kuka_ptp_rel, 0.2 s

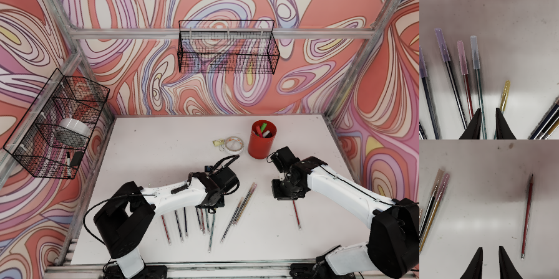R joints 25 83 56 -55 5 25, 247 -204 90, 16 -1 -99, -1 -100 1, 18. L joints -52 99 63 -42 -16 -51, 248 63 59, 33 1 -94, 2 -100 -1, 18. Camera -117 64 875, 63 -1 -78, -1 -100 0

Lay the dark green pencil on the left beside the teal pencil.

R: GRIP(17.6)
L: PTP_REL {A1 -0.15, A2 1.33, A3 -2.21, A4 2.88, A5 -0.03, A6 -0.60}
L: GRIP(17.6)
